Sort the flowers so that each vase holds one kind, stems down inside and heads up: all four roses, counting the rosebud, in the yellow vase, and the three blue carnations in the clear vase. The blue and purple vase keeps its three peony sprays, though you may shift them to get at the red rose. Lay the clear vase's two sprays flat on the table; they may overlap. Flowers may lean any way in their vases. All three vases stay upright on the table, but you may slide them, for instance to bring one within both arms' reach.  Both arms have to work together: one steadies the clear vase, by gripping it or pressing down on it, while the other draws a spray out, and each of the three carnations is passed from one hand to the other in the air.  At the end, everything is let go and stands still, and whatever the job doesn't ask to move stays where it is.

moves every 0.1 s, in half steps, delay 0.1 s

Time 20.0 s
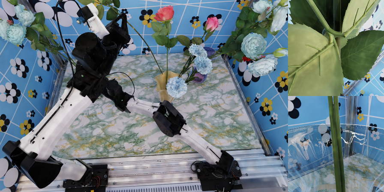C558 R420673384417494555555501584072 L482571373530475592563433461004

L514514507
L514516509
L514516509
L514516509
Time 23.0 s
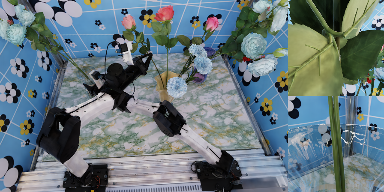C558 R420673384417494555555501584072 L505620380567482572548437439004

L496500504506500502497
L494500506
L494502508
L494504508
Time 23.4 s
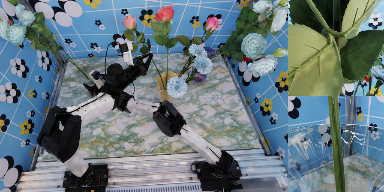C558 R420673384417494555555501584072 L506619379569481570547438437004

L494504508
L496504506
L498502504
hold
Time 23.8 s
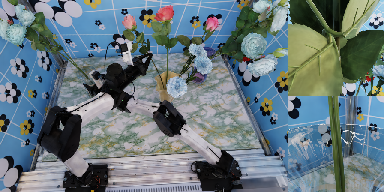C558 R420673384417494555555501584072 L505620380569481570548439437004

hold
hold
L498498500500498500515
L498498500500498500515
L500498500500498500512
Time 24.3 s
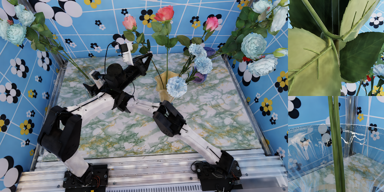C558 R420673384417494555555501584072 L505620380569481570548440437011

hold
hold
hold
hold
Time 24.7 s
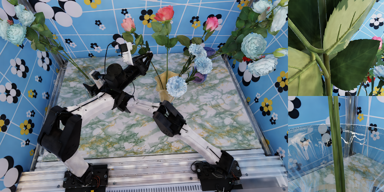C558 R420673384417494555555501584072 L505619380568481571549440437017

hold
L485506485
L470510470
L447512445
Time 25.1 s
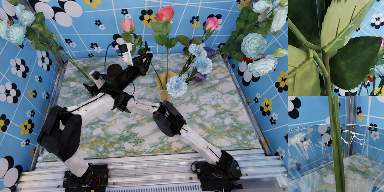C558 R420673384417494555555501584072 L504622380568483572550439438017

L426492426506502496500
L399464410508496494500
L385448403510492495500
L368450420508484494500
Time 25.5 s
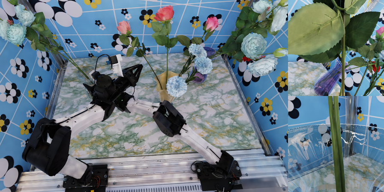C558 R420673384417494555555501584072 L491627370565487575554438443017

L357466444506480496500
L351498478502476498500
L350522497498474498500
L353530512498476496500
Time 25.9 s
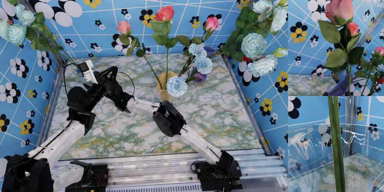C558 R420673384417494555555501584072 L465621362551480584562441448017

L355520516504478494500
L359506520512480493500
L364506524516480493500
L366508528516480493500
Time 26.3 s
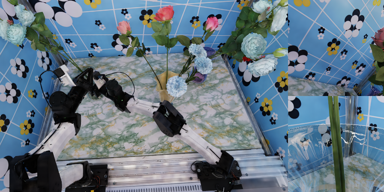C558 R420673384417494555555501584072 L437627367532480593570438463017

L366502528518480495500
L374492527522480495500
L384478529524482497500
L408466525526486501500
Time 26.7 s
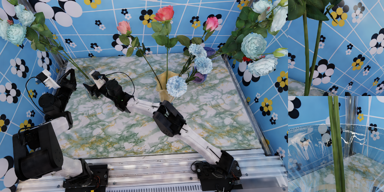C558 R420673384417494555555501584072 L412635373515478596572435475017

L425466520524490503500
L451468511520494503500
L470474506514498501500
L488474501510500501500
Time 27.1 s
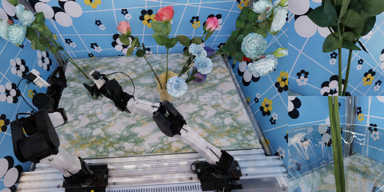C558 R420673384417494555555501584072 L399635376507471596574437476017

L496476502508502502500
L498480502508502502500
L498482502506502502500
L498484502
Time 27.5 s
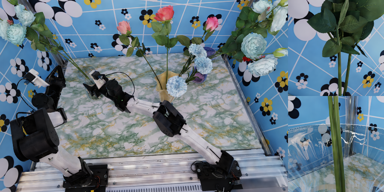C558 R420673384417494555555501584072 L398634376506469595574438475017

L498486502
L498488502
L500494502
hold
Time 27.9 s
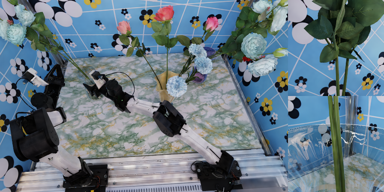C558 R420673384417494555555501584072 L398632376506467594575439474017

hold
hold
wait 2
L501494520500502498500
L502486538
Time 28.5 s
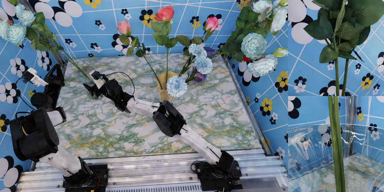C558 R420673384417494555555501584072 L398632377507467594574439473017

L504478562
L510480577496500494500
L508488573494498494500
L502500564492496494500
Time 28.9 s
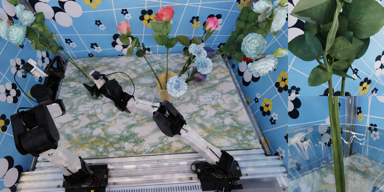C558 R420673384417494555555501584072 L399625385510463592574441468017

L495510548490494495500
L494512538490494495500
L497512524492494498500
L497512516494494498500
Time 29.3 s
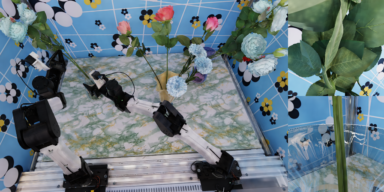C558 R420673384417494555555501584072 L399624392510465593573439469017

L497512510494494500500
L497512510494496500500
L500510508496496500500
L500508508
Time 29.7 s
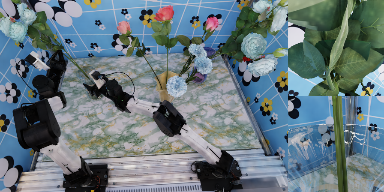C558 R420673384417494555555501584072 L399625393509466594573438471017

L500508506
L500506504
L500504502
hold
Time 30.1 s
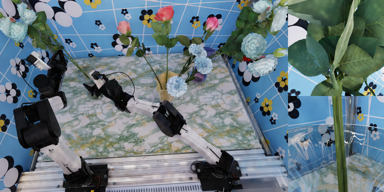C558 R420673384417494555555501584072 L399626394507467594573438472017

hold
hold
L506506504
L511512511
L513514513
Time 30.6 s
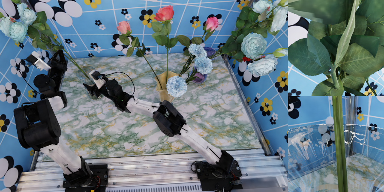C558 R420673384417494555555501584072 L399626394507467594573438473017

L511508511
L506496502
L500494500
L500492498
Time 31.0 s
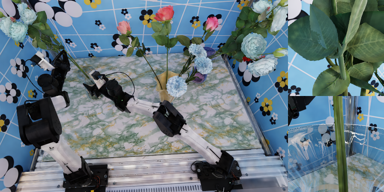C558 R420673384417494555555502584072 L401629396507469595573437473017

L500492498
L500492498
L500492498
L500492496
L500494496
L500496498
hold
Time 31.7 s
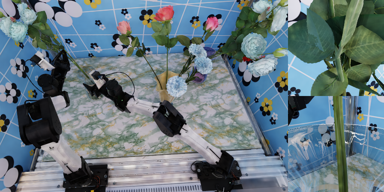C558 R420673384417494555555502584072 L401628396507467594573438473017

hold
hold
hold
L500502500498500500482
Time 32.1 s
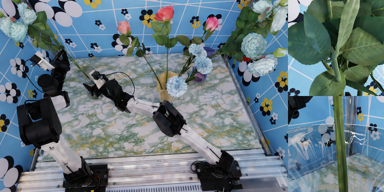C558 R420673384417494555555502584072 L401628396507467594573438472017

L500502500498500500482
L496504500498500500494
L494506502
L494506502
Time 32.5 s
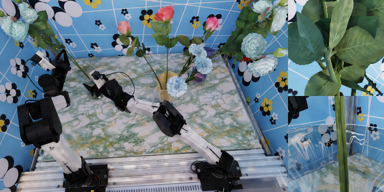C558 R420673384417493555555502584072 L402627396509466594573439471003

L494506502
L496506500
L496504500
L497488488502498502498
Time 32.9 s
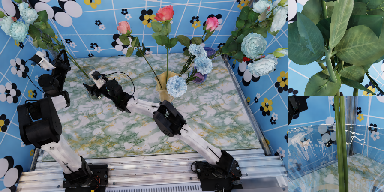C558 R420673384417494555555502584072 L402628396508466594573438471002

L497474474504496504498
L498454460508492508498
L499436446511490511498
L502404434519488515498
L508382426525486515498
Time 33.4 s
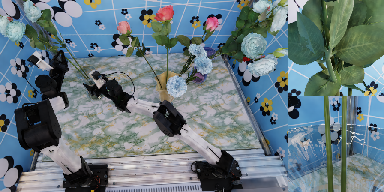C558 R420673384417494555555502584072 L401624392506466594576440473002

L508356424525482515498
L506342424525480513498
L502332434522476509498
L495324448518474505498
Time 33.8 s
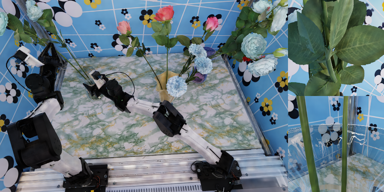C558 R420673384417494555555502584072 L402604382501456590582449473002

L492332461510474501498
L494346472500476496498
L495386482488480491498
L499420488480484491498
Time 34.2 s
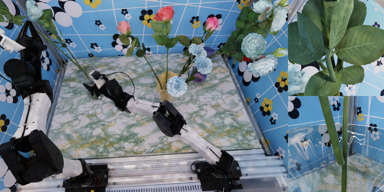C558 R420673384417493555555502584072 L399575375491448585586454480002

L500462492476488491498
L502486492474490493498
L507508486470494494498
L511516479468496498498
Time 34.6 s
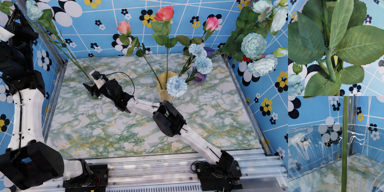C558 R420673384417494555555502584072 L398568376483457589586449492002

L512540465460498502498
L513560455454500505498
L509592450446504507498
L507624454441506509498
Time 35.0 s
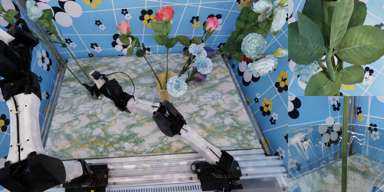C558 R420673384417493555555502584072 L397575373479478595585448506002

L508656464437510508498
L508672472436512506498
L507670476438514506498
L507660474441516509498
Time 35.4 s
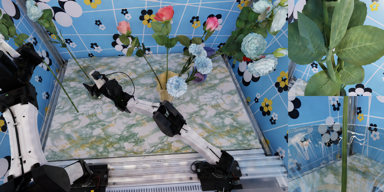C558 R420673384417493555555502584072 L394597368480508598586455522002

L507652476445518511498
L507648480447518513498
L500650492445520513498
L494658500443520513498
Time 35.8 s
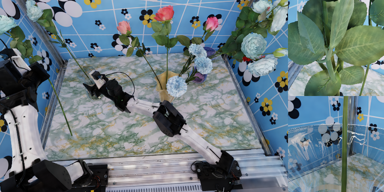C558 R420673384417493555555502584072 L392621366483537592589466530002

L487662511439524515498
L483658517439526517498
L476652531437530522498
L470640542436532526498
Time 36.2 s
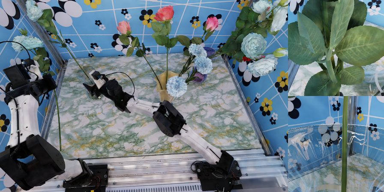C558 R420673384417493555555502584072 L389650369490566575593480530002

L469638550438536531498
L473642553438538531498
L480644543444534527498
L482640535453530523498
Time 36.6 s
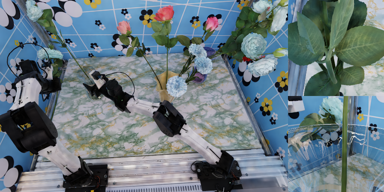C558 R420673384417493555555502584072 L383675378492586550598499518002

L489618519467522518498
L495594516479516515498
L499566512491510512498
L501550518502506508498
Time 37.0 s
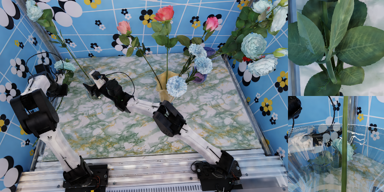C558 R420673384417493555555502584072 L381697380490594532599508506002

L505540516506504504498
L509540511
L510532507
L512522507
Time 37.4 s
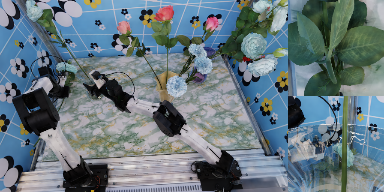C558 R420673384417494555555502584072 L380702381488594533599511504002

L512512507
L512512505
L512512503
L514512503
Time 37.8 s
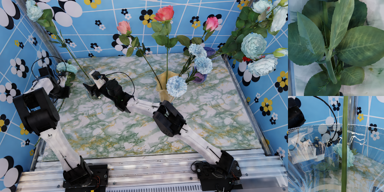C558 R420673384417494555555502584072 L380703382488593534599511504002

L514512501
L512508501
L506506500
hold
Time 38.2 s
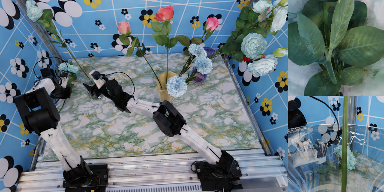C558 R420673384417494555555502584072 L382704382488594533599511503002

hold
hold
hold
L500500500500498500526
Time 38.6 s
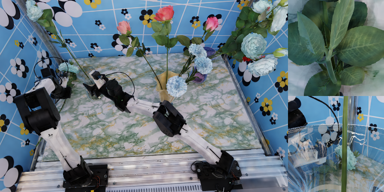C558 R420673384417493555555502584072 L382704382488593534599511503002

L500500500500498500526
L500500500498498500518
hold
hold
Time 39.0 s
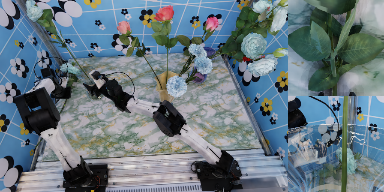C558 R420673384417494555555502584072 L381704383488593534599511504027

hold
hold
hold
L502476492
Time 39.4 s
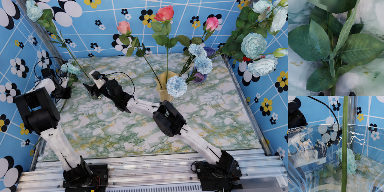C558 R420673384417493555555502584072 L382705382488594533599511504027

L503456486
L505422476
L506386468
L514338469518500499500
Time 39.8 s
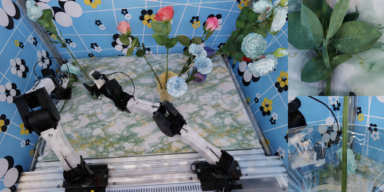C558 R420673384417493555555502584072 L383703379490595529600509504027

L522304473530500496500
L537296482549500483500
L549306489562500471500
L560332499570500462500
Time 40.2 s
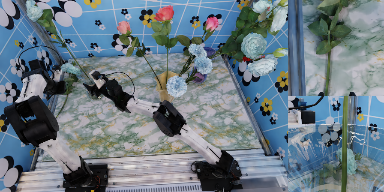C558 R420673384417494555555502584072 L386677376492590542600507505027

L570356508574502458500
L573368522581502457500
L568364534585502457500
L562358538588502459500
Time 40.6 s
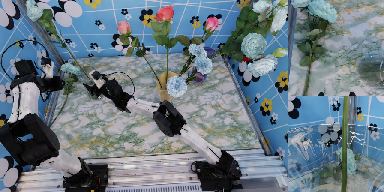C558 R420673384417494555555502584072 L395658375506573568599485507027

L556350541592502463500
L548358537584504469500
L542364532578504474500
L537376524567504482500
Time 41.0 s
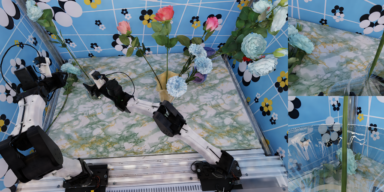C558 R420673384417494555555502584072 L402646378515545588593464503027

L533390514559504487500
L526404505546504493500
L518416501538504498500
L514430495530504504500
